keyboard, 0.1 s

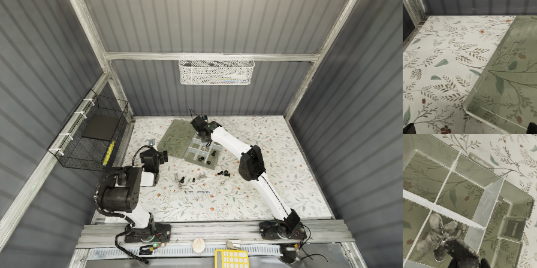R 63 785 634, 22 77 60, 94 -32 8, 19. L -265 797 523, -20 42 89, 98 9 18, 94. Camera 877, 0 77 64, 100 0 0

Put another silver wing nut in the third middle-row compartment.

R> f1 x19
